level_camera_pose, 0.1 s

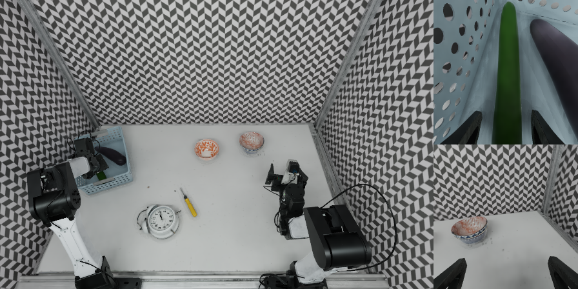R 258 753 492, 13 11 99, 99 2 -14, 95. L -547 873 579, -35 82 46, 80 0 60, 53. Camera 895, 0 78 63, 100 1 0
R564688373513511599599502486095 L363718395465582546580500560053

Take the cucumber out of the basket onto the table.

L363718395465582546580500560049
